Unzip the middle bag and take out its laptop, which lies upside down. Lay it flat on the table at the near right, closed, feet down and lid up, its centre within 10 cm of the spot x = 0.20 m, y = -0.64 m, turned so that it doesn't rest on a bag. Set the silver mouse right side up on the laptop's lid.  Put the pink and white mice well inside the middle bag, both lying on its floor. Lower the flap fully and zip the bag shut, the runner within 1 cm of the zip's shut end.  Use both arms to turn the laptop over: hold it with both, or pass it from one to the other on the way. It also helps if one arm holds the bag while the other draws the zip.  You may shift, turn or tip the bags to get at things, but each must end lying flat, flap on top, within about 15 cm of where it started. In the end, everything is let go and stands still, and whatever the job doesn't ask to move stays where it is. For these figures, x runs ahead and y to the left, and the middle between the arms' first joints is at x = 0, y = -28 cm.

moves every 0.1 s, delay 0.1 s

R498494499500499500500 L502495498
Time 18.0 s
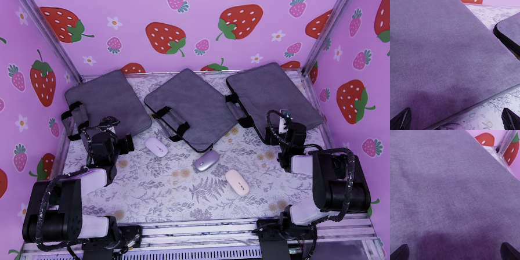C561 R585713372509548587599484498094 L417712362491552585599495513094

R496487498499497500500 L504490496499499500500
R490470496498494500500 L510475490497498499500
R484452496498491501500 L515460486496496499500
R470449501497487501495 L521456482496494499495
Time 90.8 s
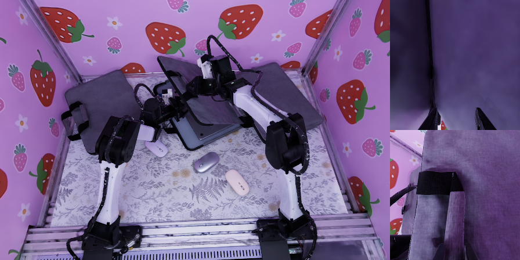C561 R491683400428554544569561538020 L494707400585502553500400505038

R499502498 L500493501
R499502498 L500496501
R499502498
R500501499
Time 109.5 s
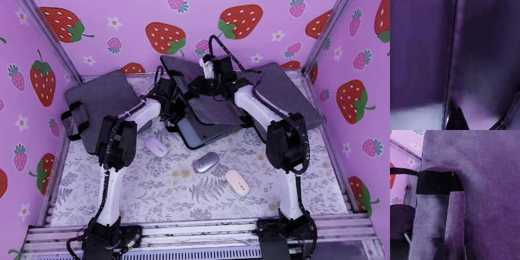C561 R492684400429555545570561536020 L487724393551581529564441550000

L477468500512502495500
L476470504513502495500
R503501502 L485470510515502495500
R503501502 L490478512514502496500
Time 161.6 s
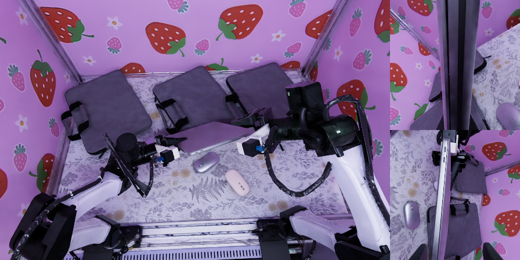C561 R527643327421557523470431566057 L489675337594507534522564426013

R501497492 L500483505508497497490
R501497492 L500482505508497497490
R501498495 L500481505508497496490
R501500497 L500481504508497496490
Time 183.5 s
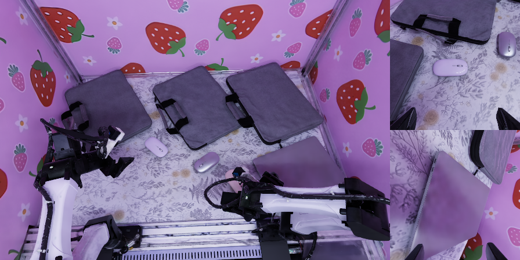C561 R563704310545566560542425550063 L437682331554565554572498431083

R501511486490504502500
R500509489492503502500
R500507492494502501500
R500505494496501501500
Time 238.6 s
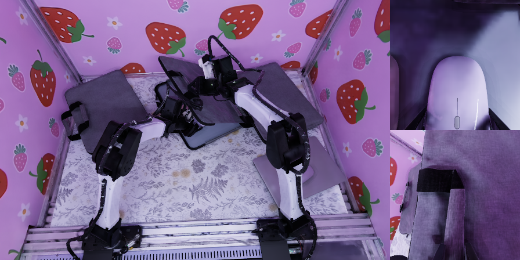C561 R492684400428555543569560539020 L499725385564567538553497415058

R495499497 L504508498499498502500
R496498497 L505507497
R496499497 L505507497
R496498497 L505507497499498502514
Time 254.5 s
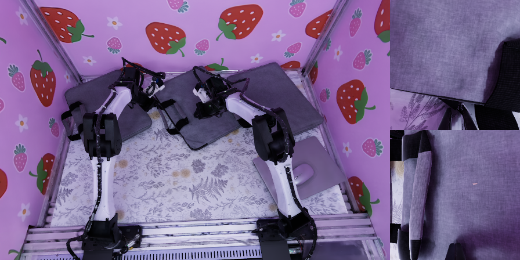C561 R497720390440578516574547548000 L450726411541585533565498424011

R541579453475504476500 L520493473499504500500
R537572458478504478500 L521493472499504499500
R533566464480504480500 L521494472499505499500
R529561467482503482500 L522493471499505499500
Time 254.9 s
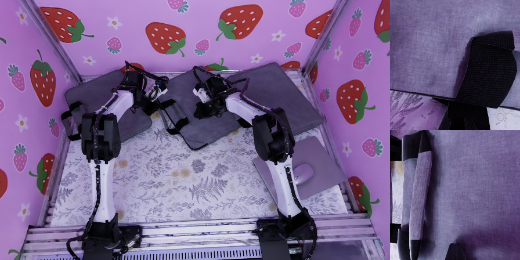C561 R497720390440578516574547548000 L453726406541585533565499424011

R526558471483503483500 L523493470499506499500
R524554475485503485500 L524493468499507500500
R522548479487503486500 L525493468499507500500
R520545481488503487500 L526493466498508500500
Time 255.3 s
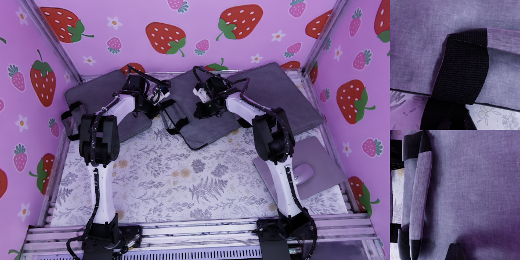C561 R497720390440578516574547548000 L456726402541584534565499424011

R518541483490503488500 L527493465498509500500
R519543482489503488500 L525492467499509500500
R519543482489503488500 L523491470500508500500
R515532487492502490500 L520495473498508500500
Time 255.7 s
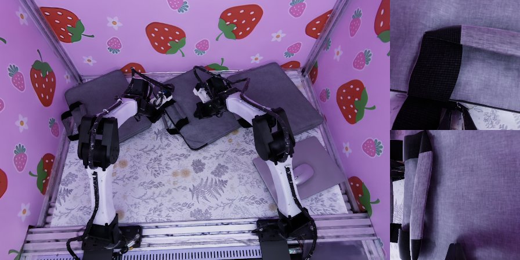C561 R497720390439578516574548548000 L459726398540584535564501423011

R511522490494502493500 L518499474496509500500
R507512495497501496500 L516499477496508499500
R503501500500501498500 L515499477496508499500
R503502500 L515499477496508499500
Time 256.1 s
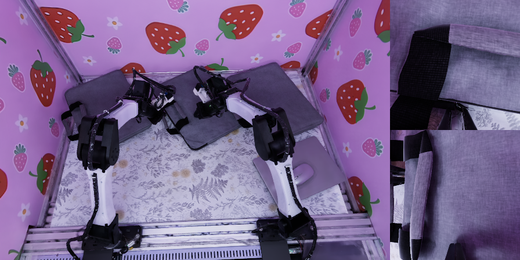C561 R497720390439577516574548548000 L460726396540585535564501423011

R503503500 L515499477495508499500
R503503500 L515499477495508499500
R503503500 L515499477495508499500
R503503500 L514499479496507499500
R503503500 L512499483497506499500
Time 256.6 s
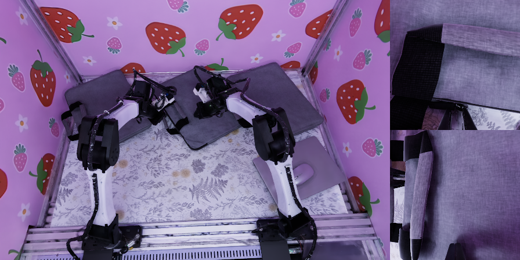C561 R497719390439577516573548548000 L461726395541585534562501422011

R503503500 L509499488497504498500
R503503500 L506499493498503498500
R503503501 L505499496498502498500
R503503500 L503499498
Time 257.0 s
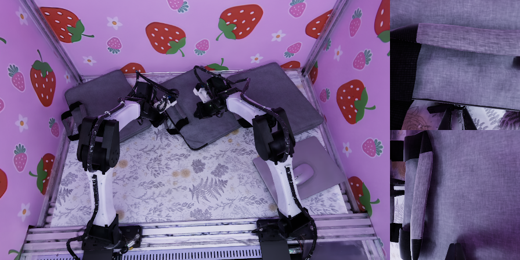C561 R497719389439577516573549548000 L463726391542586530559500419011

R503503500 L502499499
R503503500
R503503500
R503503500
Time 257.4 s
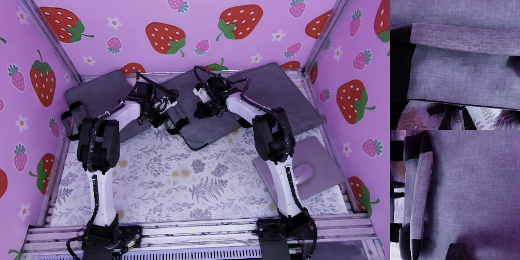C561 R497719389439577516573549548000 L463726391543586529558499419011

R503503500
R503503500 L501499501
R503503500 L501499501
R503503500
R503503500
R503503500
R514531485491502491500
R525559469482503484500
R540583451474504476500 L501499502
R554605433465504468500 L500498503
R550597439468504470500 L500498503
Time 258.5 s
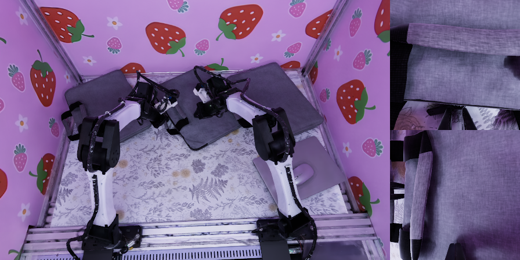C561 R497720389438577515573549547000 L464726390543586528558498418011

R546590443470504472500 L499498504
R540579452475504475500 L504495499502500499500
R535570461479504478500 L509492494502500498500
R531564465481504480500 L513493488502501498500
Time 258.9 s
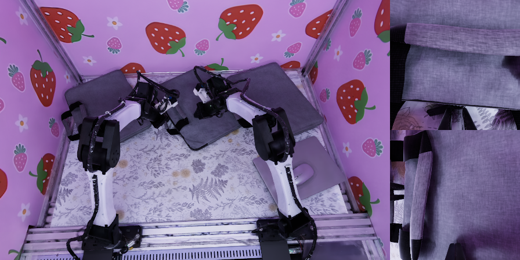C561 R497720389438577515573549547000 L464726390543586528558498418011

R528560469482503482500 L516494483502502498500
R525557472484503483500 L517493481502503499500
R523552476485503485500 L518493479502503499500
R521548479487503486500 L518494478502503500500
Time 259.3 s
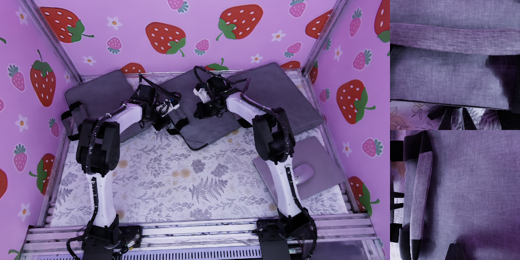C561 R497720389438577515573549547000 L466726386543586528557497418011

R519544481488503488500 L518494477502502500500
R519545481488503487500 L518494478
R518544482489503488500 L517494479
R518544482489503487500 L516494480503501499500
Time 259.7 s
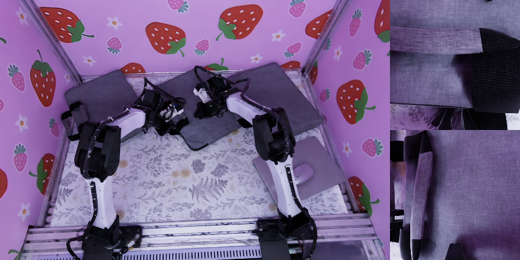C561 R497720389438577515573550547000 L470726380543586527556497417011

R518544482489503487500 L516495480503501499500
R518544482489503487500 L514495480
R518544482489503487500 L513495482503500499500
R518544482489503487500 L510495486504498499500
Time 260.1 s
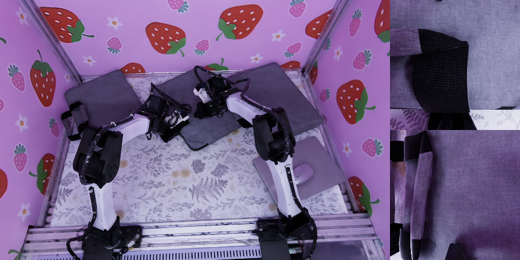C561 R497720389438577515573550547000 L476725371545586523553495416011

R518544482489503487500 L508495489505498500500
R518544482489503487500 L507495490505498500500
R518544482489503487500 L507495492506498501500
R518544482489503487500 L506495493507497501500
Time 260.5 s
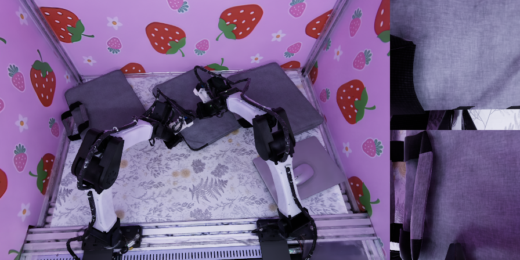C561 R497720389438577515573550547000 L481725364546586521552493415011

R518544482489503487500 L505495495508496501500
R518544482489503487500 L504495497508496501500
R518544482489503487500 L503495499509495501500
R518544482489503487500 L499494506510493502500
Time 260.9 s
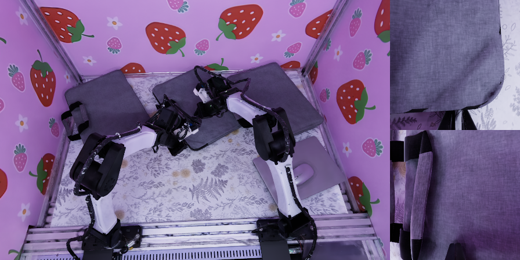C561 R497720389438577515573550547000 L486725356548586518549491413011

R518544482489503487500 L496493512512492502500
R514533486492502490500 L491497517510492503500
R509523489494501493500 L488500519509493503500
R505513494497501496500 L487500521509493503500
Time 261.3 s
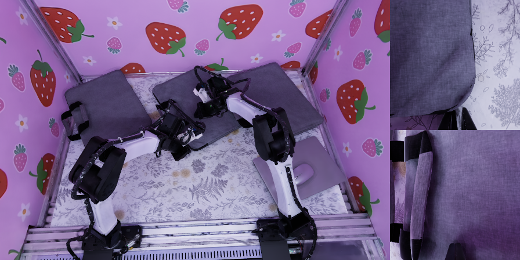C561 R497720389438577515573550547000 L489725351549586517548490413011

R501502499500500498500 L486500521509493504500
R501503499 L486500522509493504500
R501503499 L486500522509493504500
R501504499 L486500522509493503500
R501504499 L486500522509493504500
R501504499 L487500521509493503500
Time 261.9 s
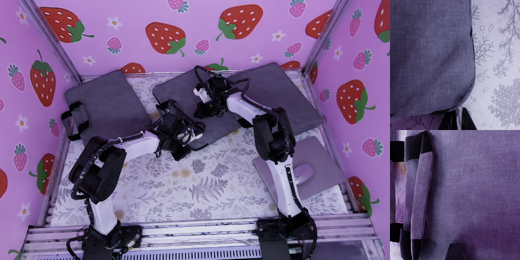C561 R497719389438577515573550547000 L489725351549586517548490413011

R501504499 L489500519508494504500
R501504499 L489500518507494504500
R501504499 L490499517507494504500
R501504499 L491499516506495504500
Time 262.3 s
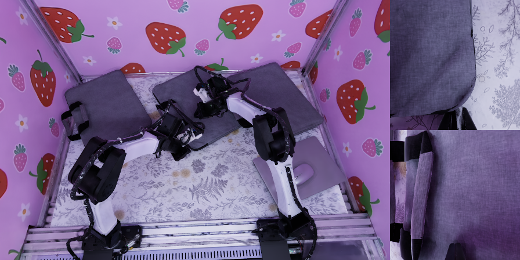C561 R497719389438577515573550547000 L489725352549585518548491413011

R501504499 L492499515506495503500
R501504499 L494499512504496503500
R501504499 L497499509503497502500
R501504499 L500499504
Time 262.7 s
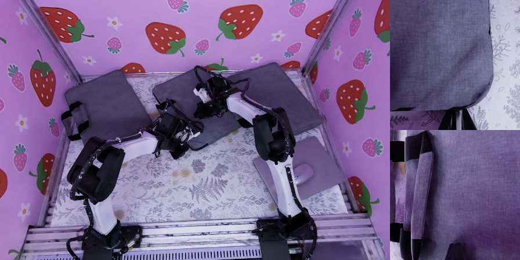C561 R497719389438577515572550547000 L486725355546586524551497414011

R501504499 L502500501
R501504499 L503499500
R501504499 L503500499
R501504499 L503500499
R501504499 L503499500
R501504499 L502500500
R501504499 L502499500
R501504499 L502500499
R501504499 L502499500
R501504499 L502499500
R513530485491502491500 L502499500
R525557471483503484500 L502500499
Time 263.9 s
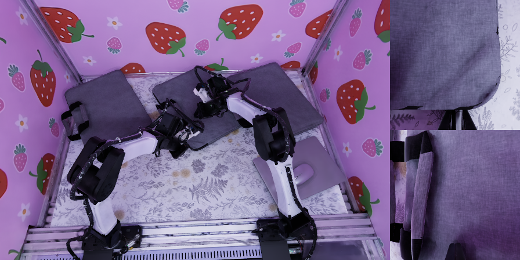C561 R497719389437577515572550547000 L486725356544586526552499415011

R536577456476503478500 L502500499
R547596442469504471500 L502500500
R542585450473504474500
R537576456476504477500
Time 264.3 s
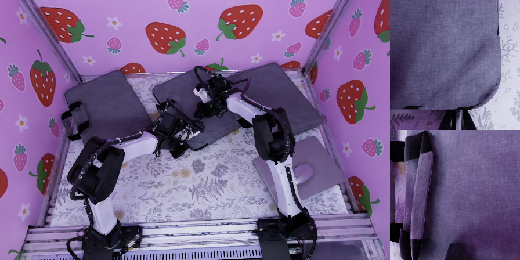C561 R497720389437577515572550547000 L486725356544586525552498415011

R532564463480503480500 L504496499501496498500
R527559470483503483500 L507493498502492497500
R524556473484503484500 L508494497502486497500
R522551476486503486500 L508494495503482497500
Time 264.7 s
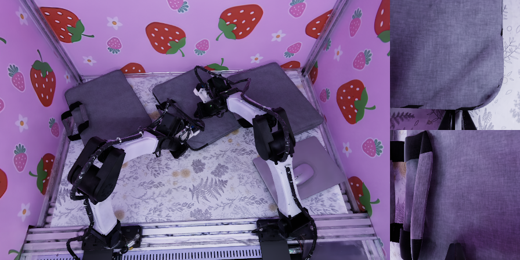C561 R497720389437577515572550547000 L486725356542587527557498418011

R519547478487502487500 L509495493503480497500
R517542481488502488500 L509496493502479497500
R517542481489502488500 L507500492501478498500
R517543480488502488500 L506503490501478499500
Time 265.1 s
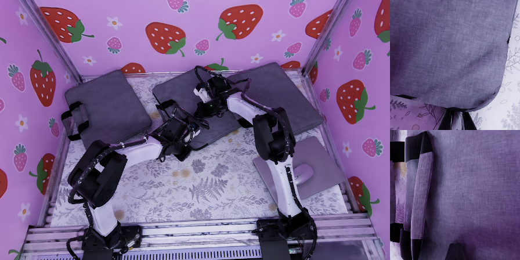C561 R497720389437576515572550547000 L488725354534587535572499431011

R517543480488502488500 L505505489501479499500
R516543479488502488500 L505506490501479500500
R516544478488502488500 L506506492502479499500
R515544477487501488500 L507504494502479499500
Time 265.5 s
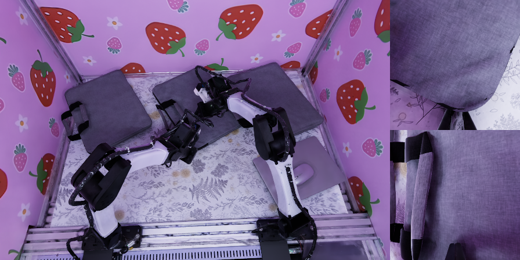C561 R497720389437576515572551547000 L490725351526587541585500447010

R515544476487501488500 L507504498502477499500
R515544476487501488500 L505503502502476501500
R515544476487501488500 L503503503502474501500
R515544476487501488500 L500503503502474502500
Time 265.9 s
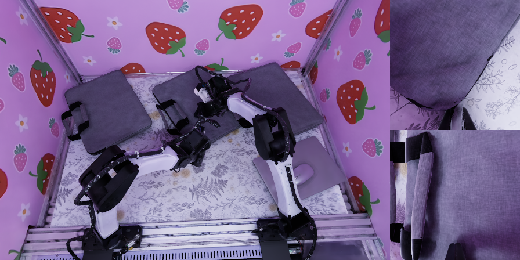C561 R497720389437576515572551547000 L497725348520586546593498462010

R514544475486501488500 L497503505503473502500
R514545474486501488500 L496503506503472503500
R514545473486501488500 L495503507502471504500
R514545473486501487500 L495503507502471504500
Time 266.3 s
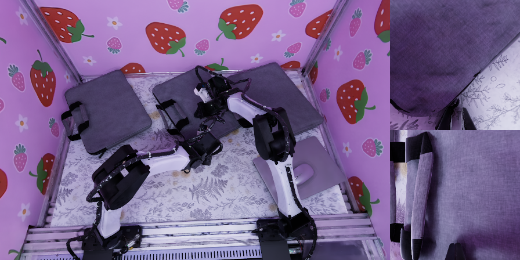C561 R497720389437576515572551547000 L503725349512586550598497482011

R515545473486501487500 L495503507502475505500
R515545473485501487500 L494503506501479505500
R515545472485501487500 L496504505500484506500
R514545472485501487500 L498504504500489506500
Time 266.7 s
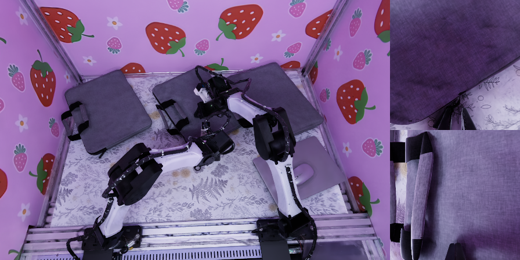C561 R497720389437576514572551547000 L508725352503585553600496502011

R515546472485501487500 L495506502499492508500
R514545472485501487500 L495507503499495508500
R514545472485501487500 L497504504501498505500
R514545472485501487500 L499500505502500503500
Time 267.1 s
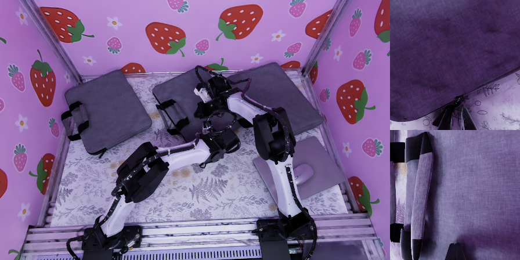C561 R497720390437576515572551547000 L509725352495586550599500510011

R512534480489501490500 L499500505503502502500
R509523488493501493500 L499500505503502502500
R505512493496501495500 L499501505503502502500
R500502497499500498500 L499500505503502502500
R500503497 L499500505503502502500
R501503497 L499501505503501502500
R501503497 L499501505503501502500
R501504497 L499501504503501502500
R501504497 L499501504502501502500
R501504497 L499501504502501502500
R501504497 L499501504
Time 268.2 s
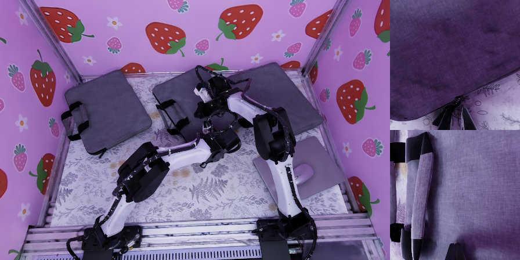C561 R497719390436576514572551547000 L509725352494586550599501511011

R501504497 L499501504
R501504497 L499500504
R501504497 L499501504
R501504497 L499500504
R501504497 L499501504
R501504497 L499501504
R501504497 L499501504502500500517
R501504497 L499501504502500500517
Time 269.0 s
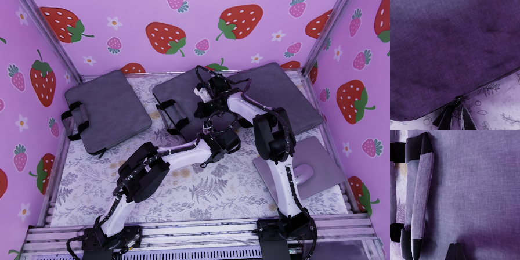C561 R497719390436576514572551547000 L509725353494586551600501510013

R501504496 L498502501500500500511
R501504497 L493504497498499502500
R501504497 L493504497498499502500
R501504497 L493504497498499502500
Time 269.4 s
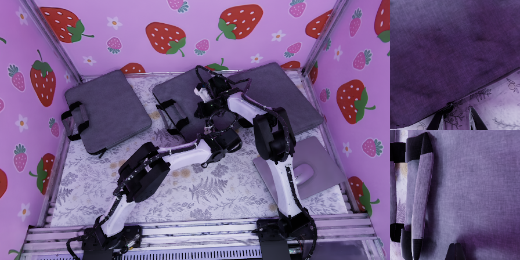C561 R497719390436576514572551547000 L510725354496584554600499508027

R501497497 L493501491497499502500
R501490497 L494498485497499502500
R501477498 L494494477497499502500
R500465498 L493490469496499502500
R499453501 L482485461495499502500
R497442504504500501500 L473478456495500501500
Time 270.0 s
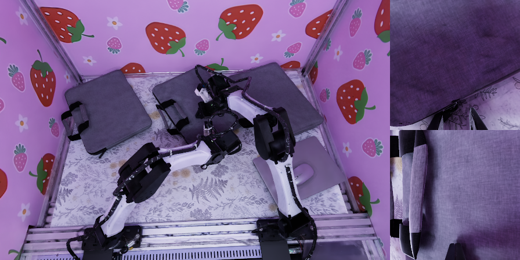C561 R499719388441580510575550543000 L509725353494584555599501510027

R498431511507499504500 L464474454495501501500
R501424516509498506500 L460473456495502501500
R508421520510498507500 L458474461495507500500
R514423521510498508500 L457475464495512501500
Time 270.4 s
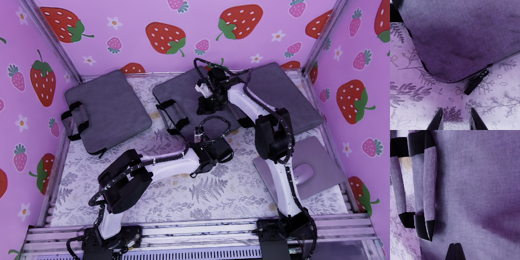C561 R500710388443582508576549542000 L499718343494584555600501510027

R516435517508498507500 L456474467495520501500
R512444513507498507500 L458473471495526501500
R502454506507496507500 L458474473494530501500
R496460502507496507500 L460475473494533501500
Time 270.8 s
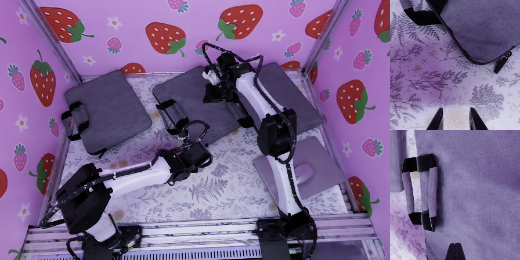C561 R507700394443581511577549541000 L484709336502582557600501496027

R491462501508496507500 L464479471493534502500
R490460504509496508500 L466482469493535503500
R489459507511497508500 L475490469492531503500
R489459508511497508500 L482498468490527504500
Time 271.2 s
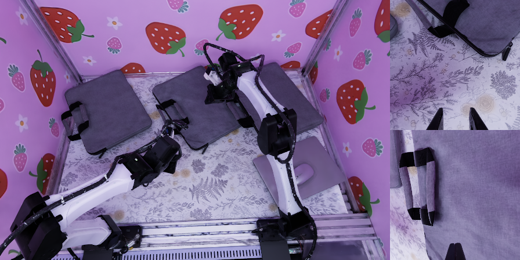C561 R508700393443582508577549540000 L470698335516580558596501473027

R491463507510497507500 L493507470489520504500
R493467505509498506500 L499512472488515503500
R495476503507499504500 L502512473489511502500
R498484501504500502500 L501511476490508501500
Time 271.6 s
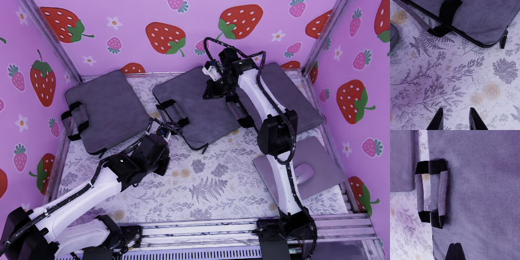C561 R506694395439578511573551545000 L467696333521581555591503460027

R499489500 L501510477490506500500
R500496499 L501510478490506500500
L501508480492505500500
L500505485494504499500
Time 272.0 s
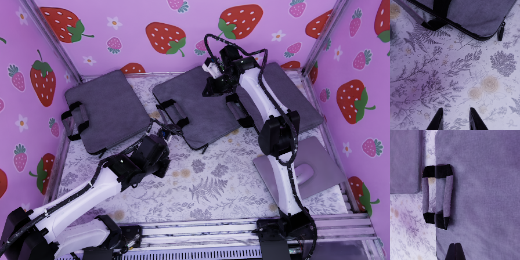C561 R506690395437577514572551546000 L467698330522584550590502456027

L500503490496502499500
L501501495
hold
hold
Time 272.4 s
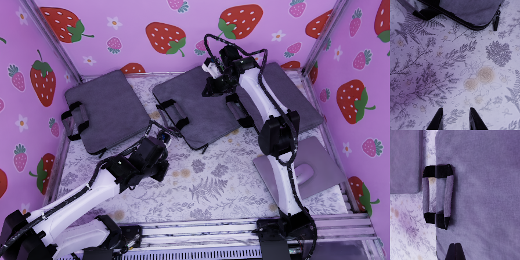C561 R505690395437577513572551547000 L467699327524586546589499454027

hold
L501499502
L501499502
L501499502
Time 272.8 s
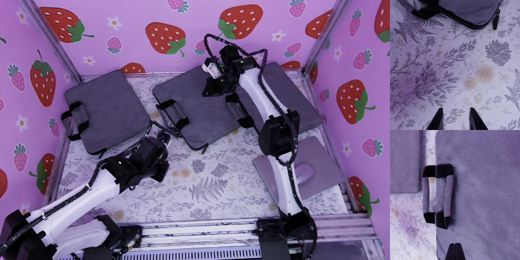C561 R505690395437577513572551546000 L467699327524586545589499454027

L500499502
L500499502
L500499502
L500499502
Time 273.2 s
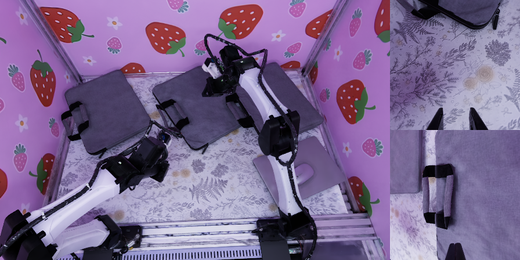C561 R505690395437577513572551546000 L467699327524586545589499454027

L500499502
L500499502
L500499502
hold
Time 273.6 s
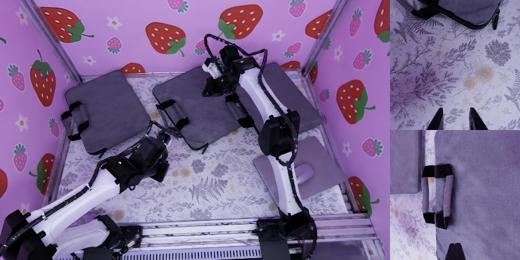C561 R505690395437577514573551546000 L467699327524586545589499454027

done
